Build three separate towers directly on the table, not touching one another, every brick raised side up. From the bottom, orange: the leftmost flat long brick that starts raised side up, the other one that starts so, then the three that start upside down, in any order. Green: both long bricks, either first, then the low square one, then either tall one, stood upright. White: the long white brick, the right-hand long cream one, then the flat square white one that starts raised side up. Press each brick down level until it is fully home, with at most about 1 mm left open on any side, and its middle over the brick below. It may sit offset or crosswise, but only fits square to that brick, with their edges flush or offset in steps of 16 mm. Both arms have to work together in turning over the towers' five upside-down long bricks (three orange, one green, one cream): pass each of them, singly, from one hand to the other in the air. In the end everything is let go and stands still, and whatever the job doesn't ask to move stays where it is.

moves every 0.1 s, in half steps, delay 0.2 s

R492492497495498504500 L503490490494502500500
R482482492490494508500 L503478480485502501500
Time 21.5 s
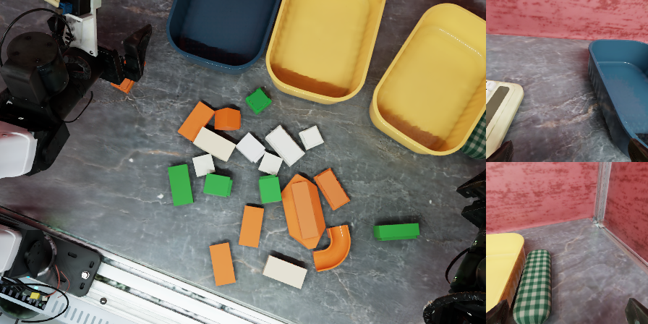C582 R605657266556520580582500442095 L452664330543536583590487459096

R451450478479486523500 L511438444468504499500
R421428468469478537500 L519404416450506498500
R393438459456472549500 L530404388438508500500
R375482447440470557500 L526444366424506508500
R366526433424470559500 L520496349413504520500
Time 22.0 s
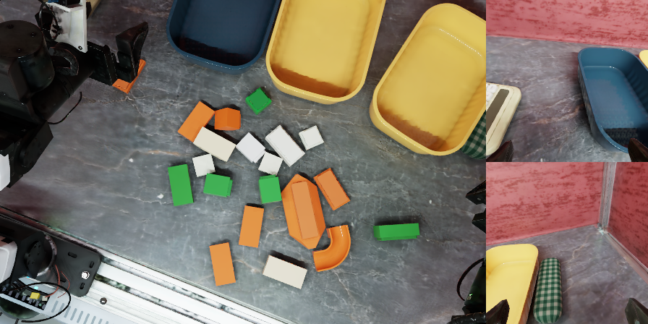C582 R600640264551521583585505447095 L455648324546540579589482458096

R361532420418474555500 L511512344413500529500
R365518414421480545500 L504496347426496537500
R374502411426486537500 L498474353440492540500
R389502411428492525500 L494466361452490544500
R400498412428496514500 L488464368459488550500
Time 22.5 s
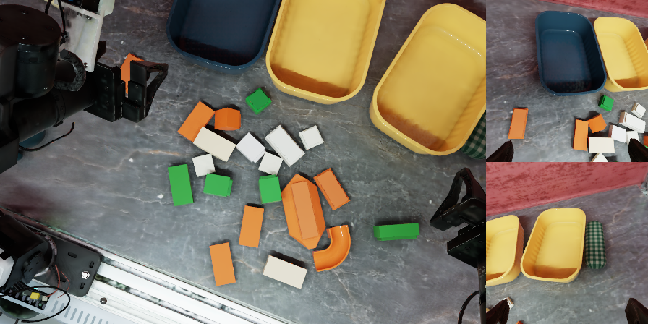C582 R574629258522555580592516464095 L466634299548569554587472458096

R407496413431500505500 L483462376471486554500
R412484414437504496500 L479456382482484554500
R421476416442506488500 L475462405492482548500
R432470421449508483500 L471466430500482539500
R457476437461512483500 L466482466502480527500
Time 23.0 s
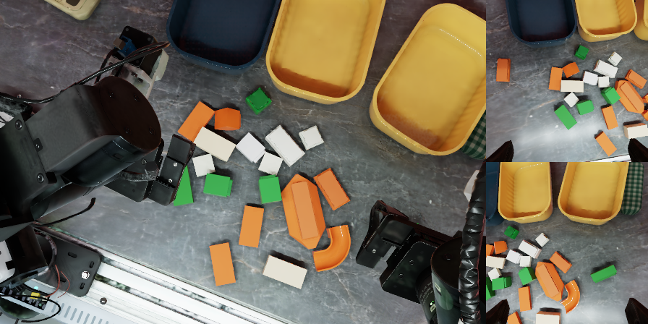C582 R547622249506582557595513472095 L475622272533587536589485457096

R477484451475512486500 L468490489502484516500
R505496464484514487500 L471494502504486509500
R516496475492510490500 L478494504505492507500
R520496484495508491500 L483492506504494505500
R517496489496506491500 L485492506504496505500
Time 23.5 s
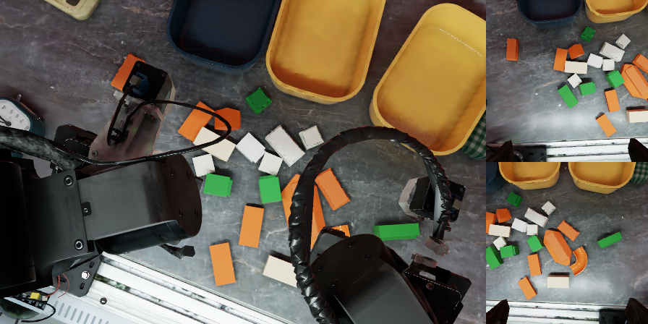C582 R535618242509591541595504470095 L474620265521591536592494462096

R514496492497504493500 L487492505504496505500
R513496495499504492500 L487492505504498505500
R511496496500502494500 L489494504504498505500
R507498497 L493498503
R503498497 L496500501
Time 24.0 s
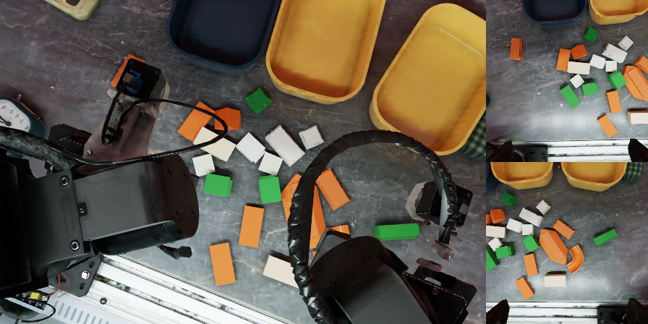C582 R536618241511591540595503468095 L473619265520591536593494464096

hold
hold
hold
hold
R496506506497494499484
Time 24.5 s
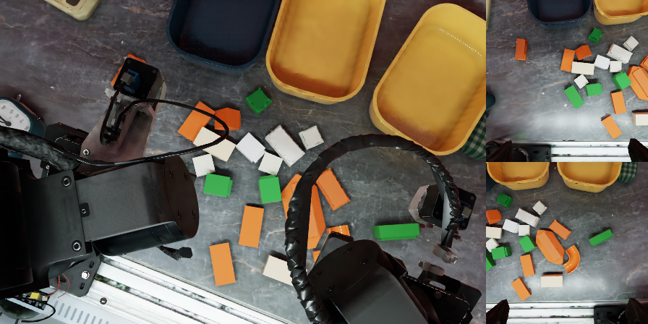C582 R537617241513591540594501467095 L472619265517591538593497464096

R493510511497488497484
R487528526489462489491
R479546540482438481500
R471568554476412475500
R465582560472394470500
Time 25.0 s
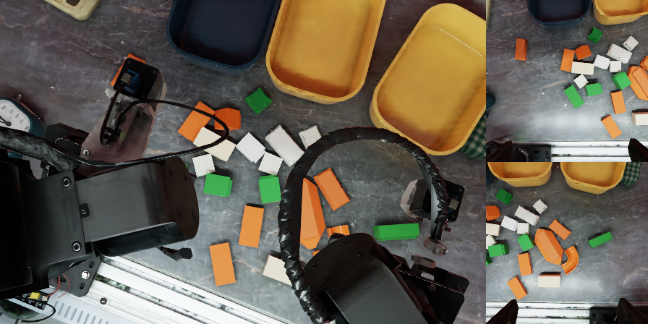C582 R536618242514591539596498472080 L472619265517591538593497464096

R461584562470382473500
R459580562471376475500
R458580565474374478500
R459582562475372479500
R461584562476370481500
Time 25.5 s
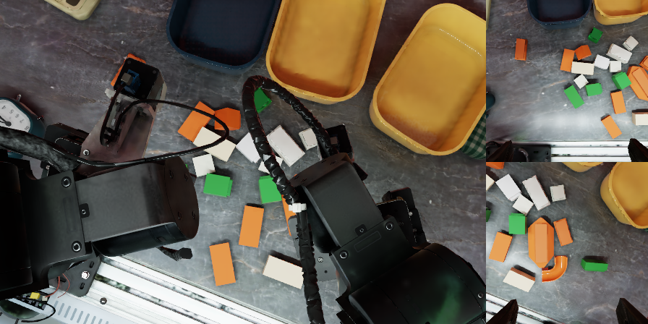C582 R533631253513595529594478528080 L472619265517591538593497464096

R461582562477370483500
R461582562478370487500
R461580560479368491500
R459574562481368494500
R458570565484368497500
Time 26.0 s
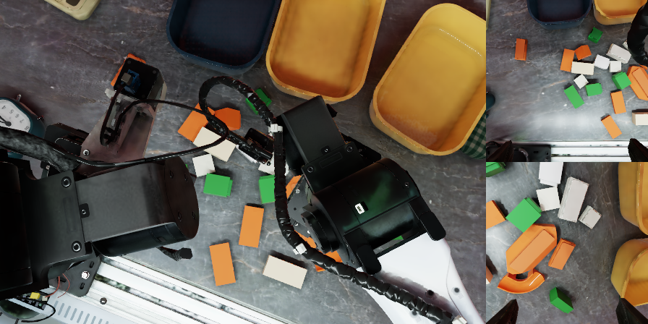C582 R527649266511598519539478589079 L472619265517591538593497464096

R456568566487368501500
R459572561486368503500
R463564550489380504500
R469556542489392506500
R477536524492424507500
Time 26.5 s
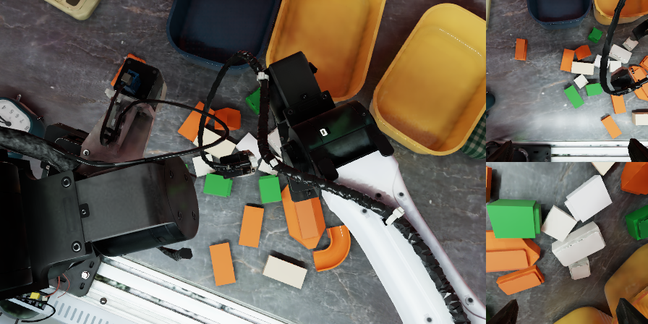C582 R521664279506599513467489594079 L472619265517591538593497464096

R485520512495448508500
R490510502495470508500
R492506497495482508500
R492506495495490508500
R492506495493492509500
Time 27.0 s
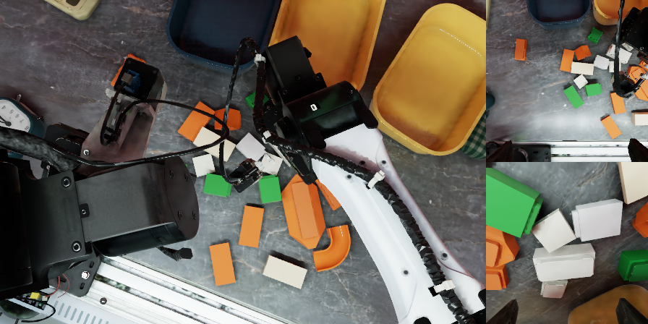C582 R519670284503599512434493575079 L472619265518591538593497464096

R492508495493494509500
R493508494493496509500
R495508493494496507500
R497508493495498504500
R498506494
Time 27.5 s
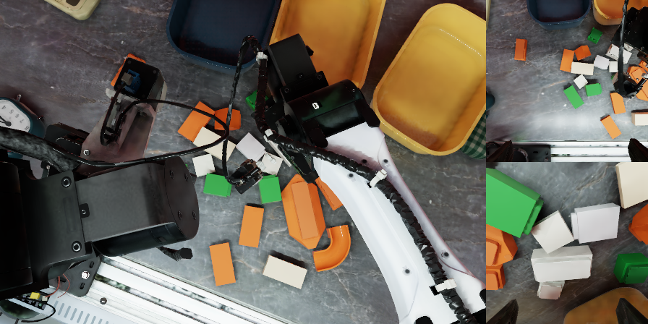C582 R518670284500599511432491573079 L472619265518591538593497464096

R500506496
R503504497
R503504497
R503502497
R503502497
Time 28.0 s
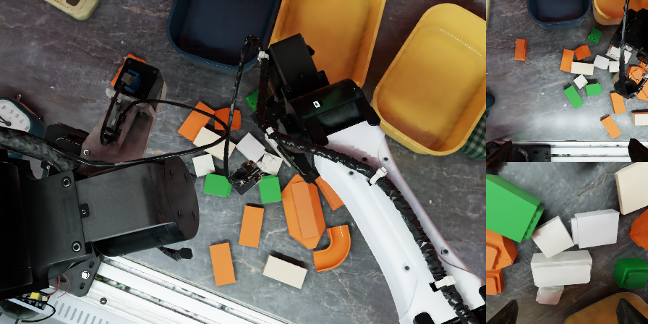C582 R518670284498599510432491572079 L472619265518591538593497464096

R503502497
R503502497
R503502497
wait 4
R503498503
R506498504
R507504508499500498500
R507510508497500497500
R505532507492500495500
R501550508489498493500
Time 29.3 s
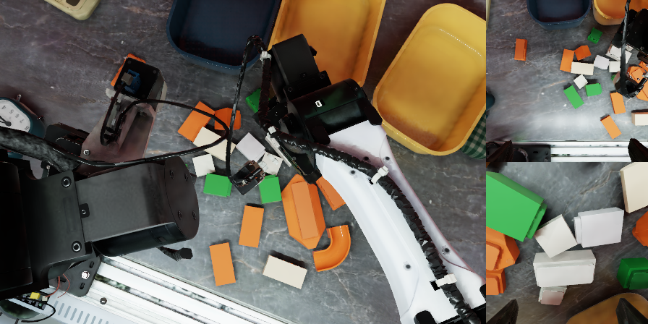C582 R519671283498600509432492573079 L472619265518591538593497464096

R500556506487498494500
R500552506489498493500
R499528509494498496500
R497508510
R497496510
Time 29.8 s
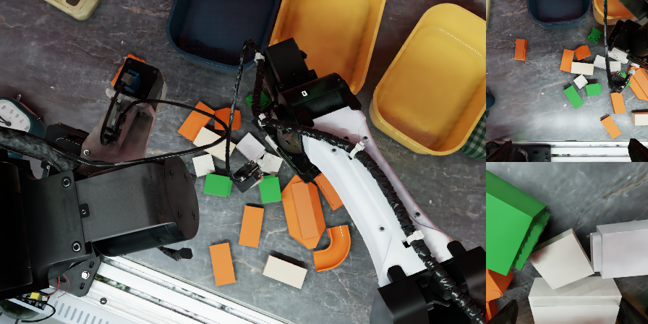C582 R519682283502600499432502574079 L472619265518591538593497464096

R499492509
R499492509
R499492509
R499492509
R498494507
hold
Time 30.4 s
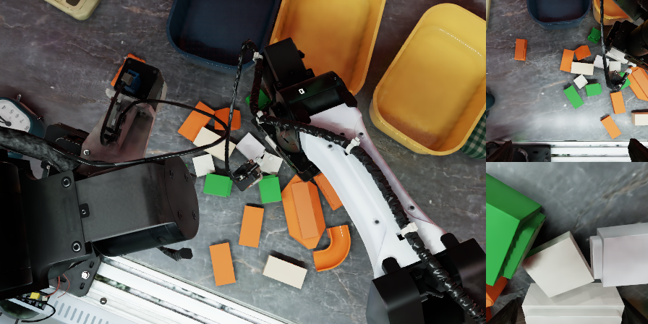C582 R519683284502600499432502573079 L472619265518591538593497464095

hold
R501502497
hold
hold
hold
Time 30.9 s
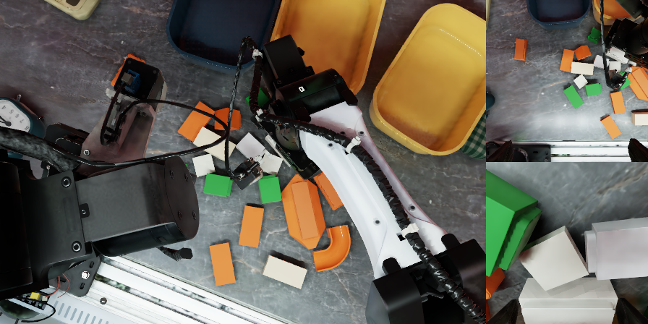C582 R519682284503600500432502573079 L472619265518591538593497464095

hold
R500500500500500500460
R500500500500500500460
R500500500500500500460
R500500500500500500460
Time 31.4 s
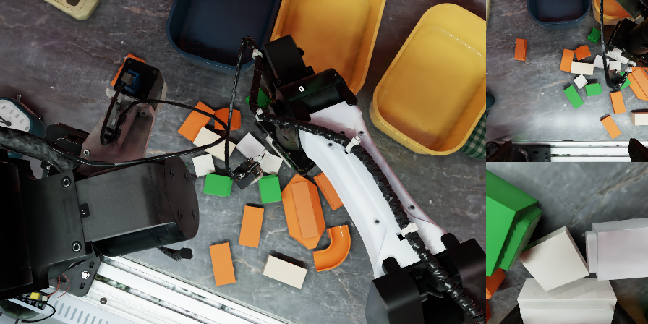C582 R519682284503600500432502573063 L472619265518591538593497464095

R500500500500500500460
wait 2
R500498500
R500494500503500501490
R500484500505500502490
R498472501508500503490
R503450501511502507490
R504428500515504507490
R531418497518526508490
R559420493516548509490
R599446480507582508490
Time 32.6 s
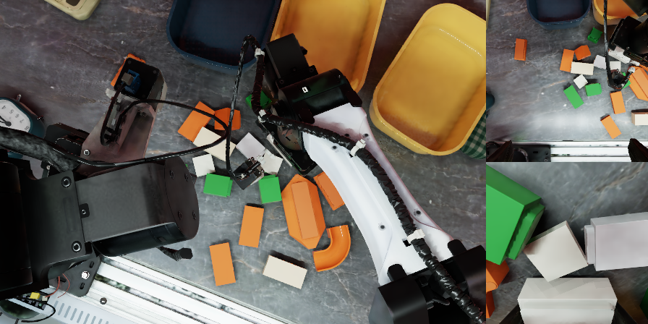C582 R520679284502600502432500574063 L472619265518591538593497464095

R621470475502606506490
R627488463498622505490
R622492456498628505490
R613490449501628504490
R606488447503628503490
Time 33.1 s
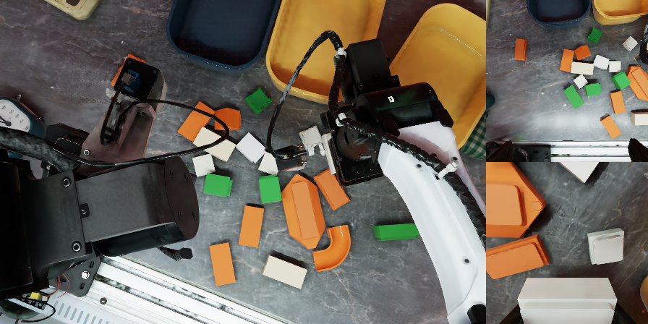C582 R542673279502600500479501598063 L472619265518591538593497464095

R581492454507610502490
R560498467509592501490
R529516487511560500490
R510530503513536501490
R501536513513518501490
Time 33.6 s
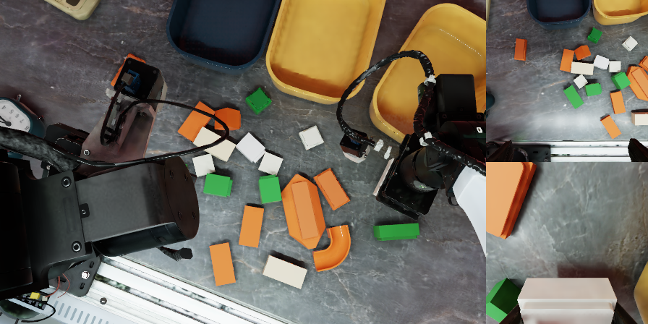C582 R563675267501600494547505588063 L472619265518591538593497464095

R497538516513510501490
R496528512509506501490
R494522507505506502490
R495512504504506500490
R494508502504504500490
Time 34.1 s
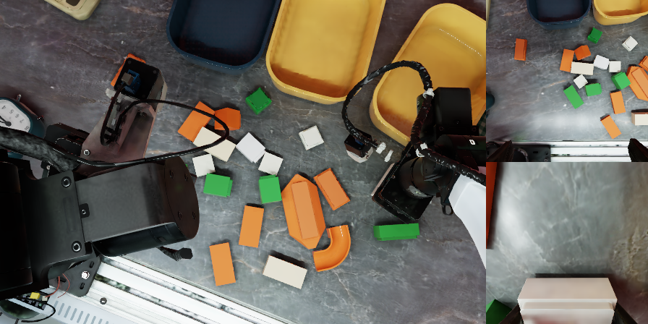C582 R564681267501600496555503584063 L472619265518591538593497464095

R496506501
R496506501
R496504501
R496504501
R498504501
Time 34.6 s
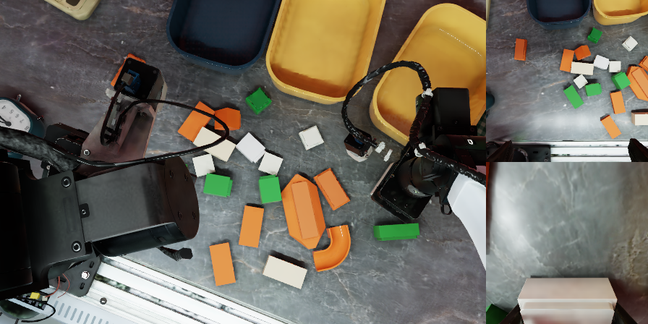C582 R564682267501600497555502583063 L472619265518591538593497464095

hold
hold
hold
hold
hold
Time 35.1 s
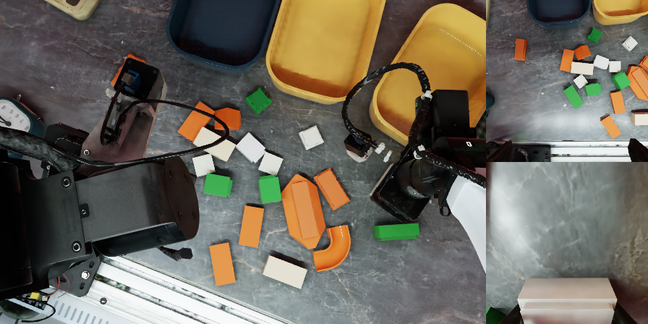C582 R564682267501600497556502583063 L472619265518591538593497464095

hold
hold
R498500501501500502520 L507506495500506500460
R497500499501500502520 L515514490499512503460
R497500499501500502518 L548544469495538510469
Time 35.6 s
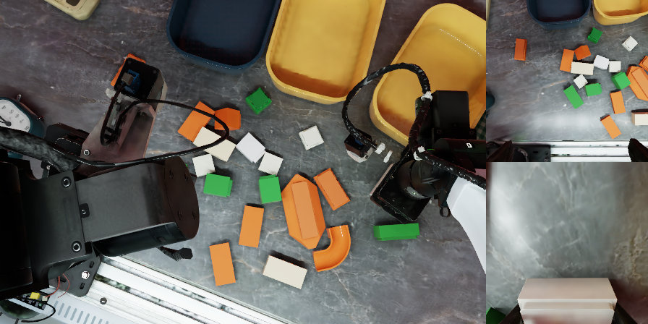C582 R564682267501600498557501582063 L472619265518591538593497464087

R497496499 L575576450492560518490
R498484501503500501500 L600608430489584528495
R498476501504500500500 L614620423489598528500
R499448503516500503500 L619622419488608524500
R498418505529502504500 L618620417487612522500
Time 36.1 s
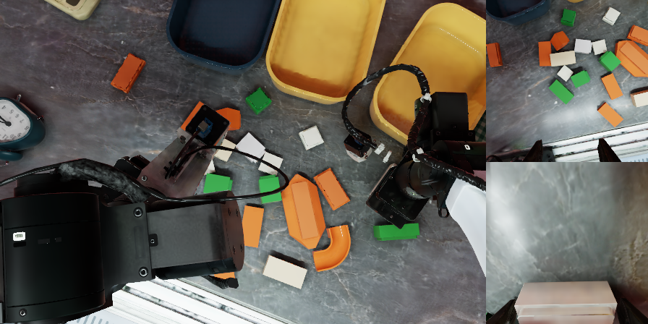C582 R564683267501600499557501582081 L483630257518594528579503438047

R499400509552504519500 L618620417487614518500
R502398516568508532500 L617620415487616516500
R509404518585506543500 L613620414486616514500
R513406527599502548500 L611614415485614512500
R510402533610490542500 L596584432485596506500
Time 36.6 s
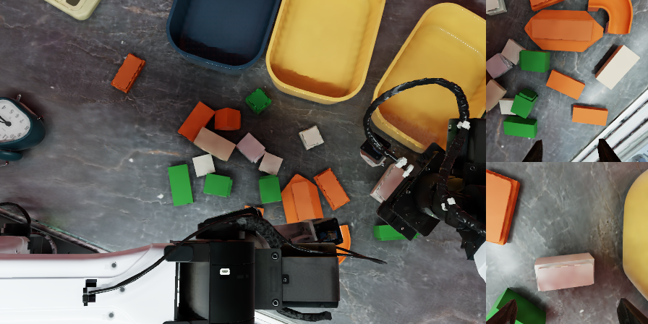C582 R564669265492597524561486578081 L504655242512599509522506403047

R509388540619480532500 L574558448487578501500
R507376542623470515500 L540526470493550498500
R508368538627466503500 L520510484495530498500
R509362529627460486500 L507502491497518499500
R510356520626458471500 L503502492497510499500
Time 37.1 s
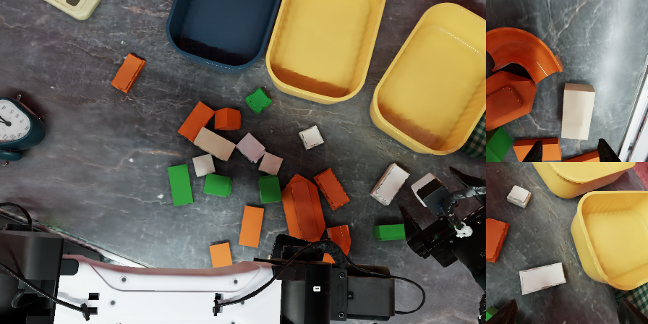C582 R569658263473563573570460560081 L518670232507600498474500404047

R509356514617456458500 L502504493496506501500
R507366508609458448500 L502504493
R505396502580468457500 L502504495
R503426497556480466500 L500504496
R500444494536488476500 L497504499
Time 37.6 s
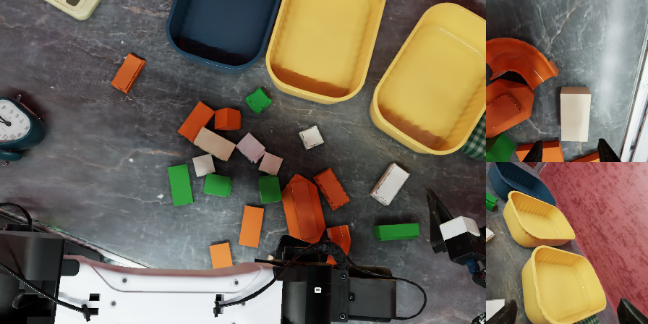C582 R573644266460515591554424536081 L519670232508600497468499405047

R500464496522496485500
R502478499512498491500
R504486500507502495500
R507492502506502498500
R507492502506504498500
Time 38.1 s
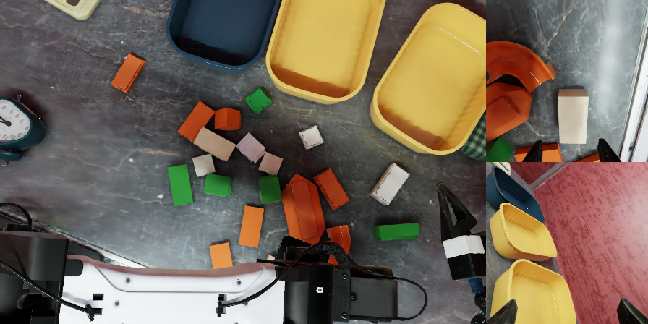C582 R572637265454503589543413525081 L519670231507600496468498405047

R507494502
R507496502
R506498500
R504500500
hold
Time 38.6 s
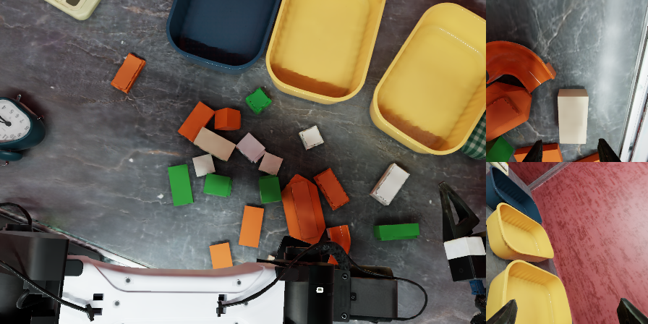C582 R573635265454502589541412523081 L519670231507600496468498405047

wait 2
L500500500501500497500
L499500498502498495500
L495506498
L492514497
L490532497502498506500
L495546498504498509500
L496558500503498514500
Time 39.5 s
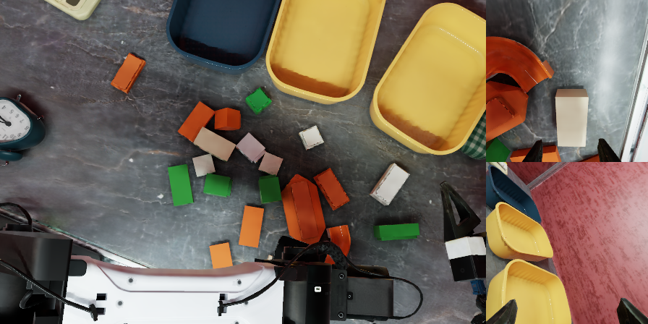C582 R573635265455501589542412523081 L518672231506600496468498405047

L497566499504500516500
L501542497504500509500
L506518498
L510498498
L510494498
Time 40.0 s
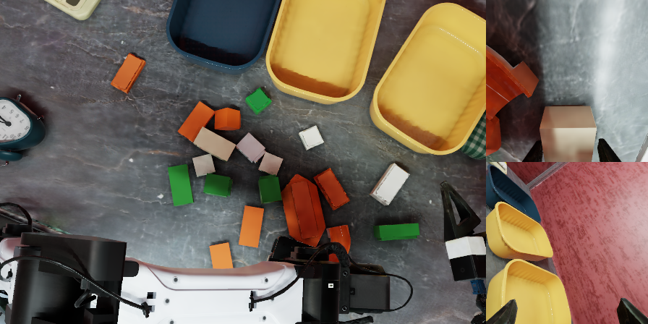C582 R573635265455501589542412522081 L516683231496600496469495405047

L508494499
L506496498
L504498499
hold
hold
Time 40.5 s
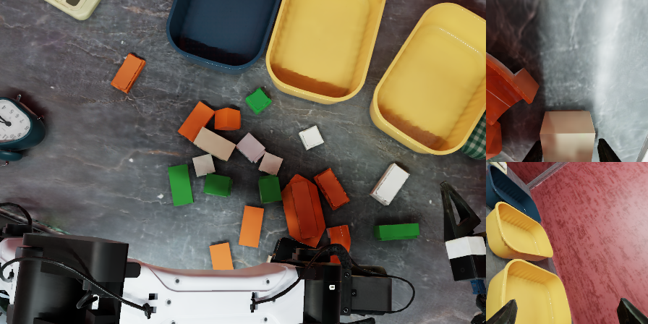C582 R573635265455501589542412523081 L517683230497600496468495405047

hold
hold
hold
hold
L498498501500500500460
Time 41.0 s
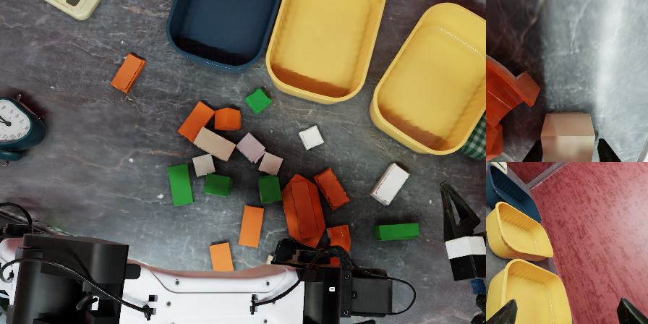C582 R573635265455502589542412523081 L518683230498600497468496405047

L498498501500500500460
L498498501500500500469
L498498501500500500469
L498490501499500498469
L500482500498500494490
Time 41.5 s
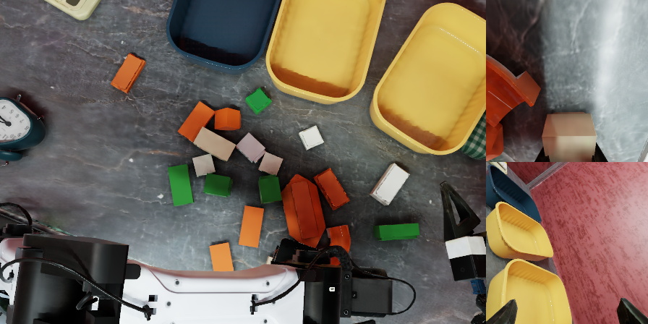C582 R573635265455502589542412523081 L518683230498600497468497405031

L500452500497498486490
L500422500496498478490
L505404507483484460490
L509404512469472446490
R498502501 L503414525449458432490
L512418538435448420490
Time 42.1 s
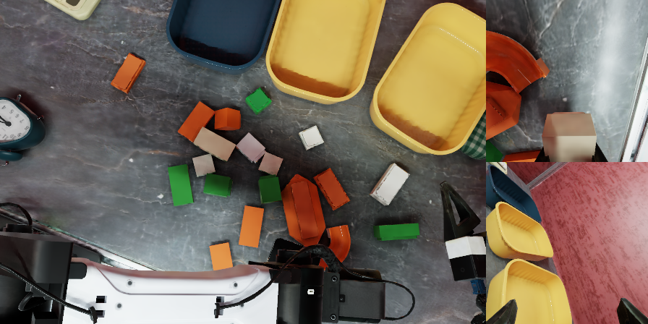C582 R573635265455502589542412523081 L516673231510599495471498404031

R471500502500490500500 L516416541428448412490
R446500505500480500500 L524406536427456404490
R393500504500462500500 L529394532432468400490
R355500501500450500500 L527386532438478397490
R332498487500442500500 L522376535448490396490
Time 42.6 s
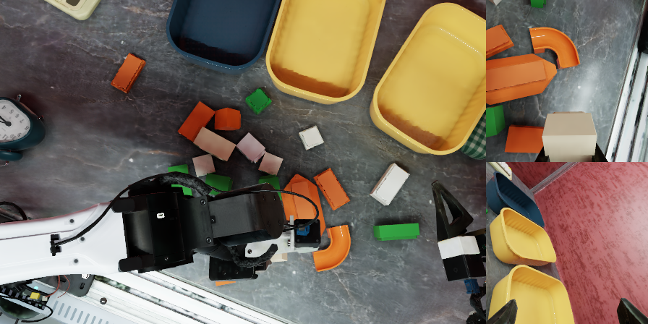C582 R568636266450502587541412525081 L509662241556579475500470405031

R329498473500440500500 L513370536458500396490
R336498455500440500500 L503366535472510399490
R338498444502440499500 L496362534484518401490
R361496439502448499500 L491374527495522414490
R383496440502454499500 L486394520503524428490
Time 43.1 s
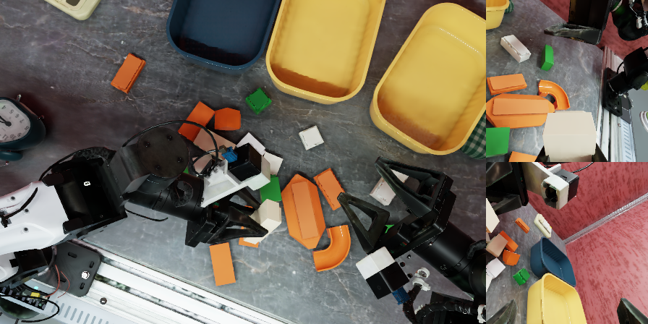C582 R534636262419502559527413540081 L507651251590532470492443418031

R431496460502472499500 L488422509505520451490
R464496477502484499500 L490446502505514468490
R488494492504494499500 L492466495507510480490
R494494496 L492480497506506487490
R494492496 L493490498505504492490
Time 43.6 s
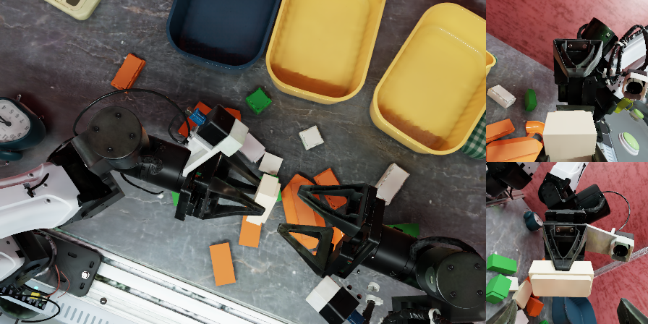C582 R516637254407502538517413547081 L507638256593502464471445422031

R494490496506498500500 L496496500504504494490
R494490496506498500500 L496498500504502494490
R494490496506498500500 L496498501505502496490
R497490497506498500500 L496498501
R500494500 L498496501
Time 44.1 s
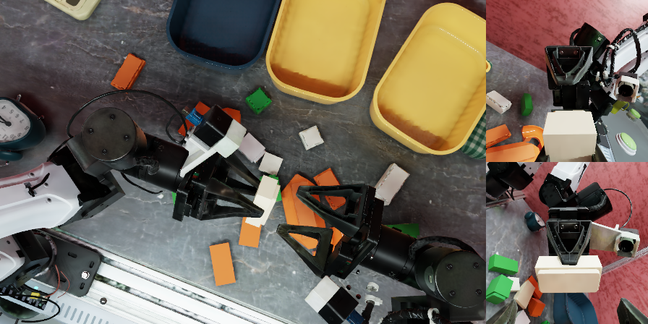C582 R515637253407503537516413547081 L506637256593499462468446422031

R500496500
R500496500
hold
hold
hold
